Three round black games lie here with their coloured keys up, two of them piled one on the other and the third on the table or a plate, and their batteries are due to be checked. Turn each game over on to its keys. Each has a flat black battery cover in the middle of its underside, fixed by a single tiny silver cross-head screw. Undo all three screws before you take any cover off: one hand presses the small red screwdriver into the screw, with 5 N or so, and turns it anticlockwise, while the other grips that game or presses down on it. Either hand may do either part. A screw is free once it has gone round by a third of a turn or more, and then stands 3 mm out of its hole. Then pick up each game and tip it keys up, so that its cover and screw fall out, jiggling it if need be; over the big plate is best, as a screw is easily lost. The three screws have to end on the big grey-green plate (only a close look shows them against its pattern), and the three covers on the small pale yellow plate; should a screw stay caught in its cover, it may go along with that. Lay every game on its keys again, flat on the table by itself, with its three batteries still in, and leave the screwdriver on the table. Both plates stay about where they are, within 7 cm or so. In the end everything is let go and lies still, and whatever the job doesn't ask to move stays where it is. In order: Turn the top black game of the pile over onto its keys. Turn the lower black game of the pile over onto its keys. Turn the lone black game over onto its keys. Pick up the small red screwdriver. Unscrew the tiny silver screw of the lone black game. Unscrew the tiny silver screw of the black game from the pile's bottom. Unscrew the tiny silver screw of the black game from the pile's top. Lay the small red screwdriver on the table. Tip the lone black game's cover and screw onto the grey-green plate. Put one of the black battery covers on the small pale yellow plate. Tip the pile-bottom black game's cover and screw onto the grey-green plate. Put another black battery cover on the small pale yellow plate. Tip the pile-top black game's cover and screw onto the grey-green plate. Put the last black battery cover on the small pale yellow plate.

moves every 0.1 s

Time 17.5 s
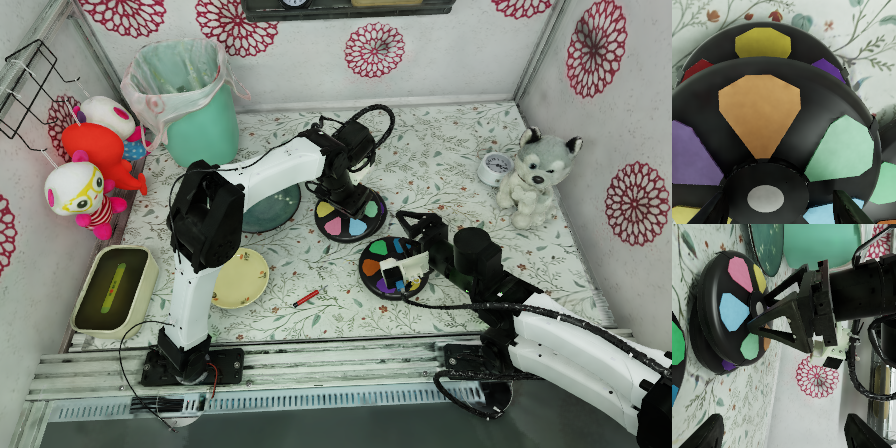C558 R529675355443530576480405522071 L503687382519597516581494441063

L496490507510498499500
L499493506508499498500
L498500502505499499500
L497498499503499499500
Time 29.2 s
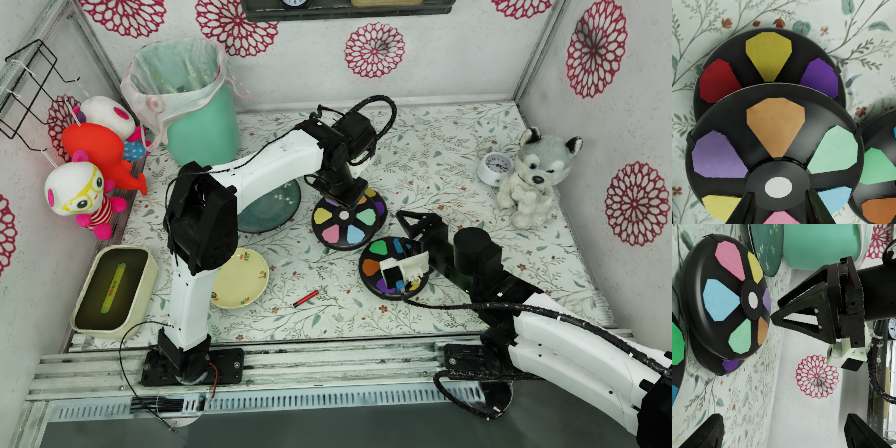C558 R529674355443530576480405522071 L503680382518597516581495441030

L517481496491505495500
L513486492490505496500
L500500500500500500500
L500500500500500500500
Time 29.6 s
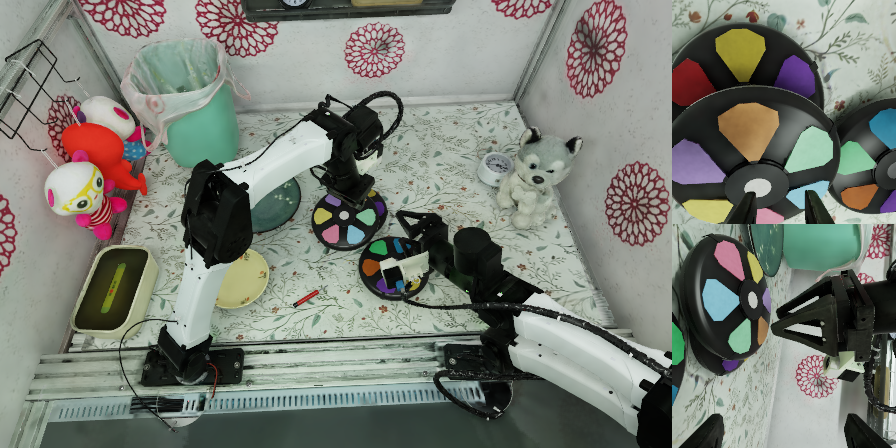C558 R529674355443530576480405522071 L505681380517598505579489439029

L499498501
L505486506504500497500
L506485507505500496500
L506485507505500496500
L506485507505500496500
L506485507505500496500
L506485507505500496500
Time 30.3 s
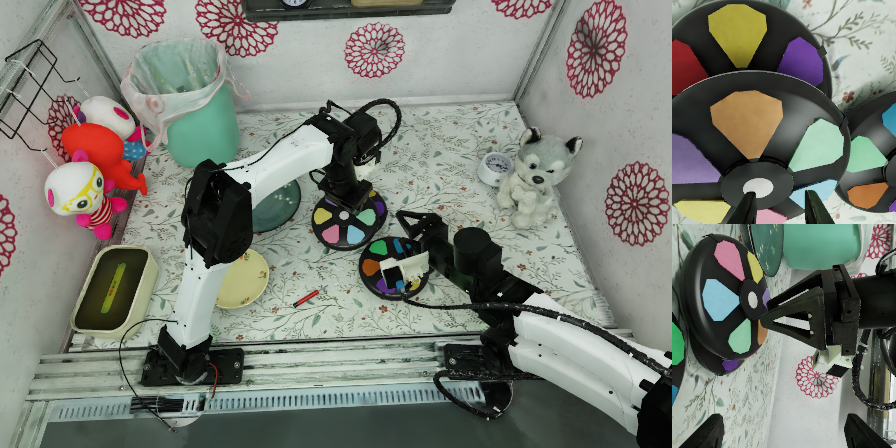C558 R529674355443530576480405522071 L504683379516599504579490440029

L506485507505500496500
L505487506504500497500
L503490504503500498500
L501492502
